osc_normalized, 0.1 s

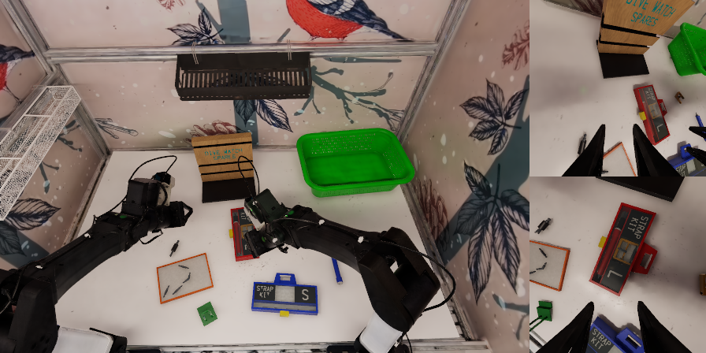R 288 -39 90, 28 34 -90, 51 -84 -15, 53. L 366 175 136, 61 -35 -71, -13 -93 34, 34. Camera -116 -58 876, 63 0 -77, -2 -100 -1

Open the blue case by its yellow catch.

[-0.037, -0.035, 0.025, 0.039, -0.031, 0.061, -0.51, -0.023, -0.025, 0.001, 0.008, -0.008, 0.012, 0.18]
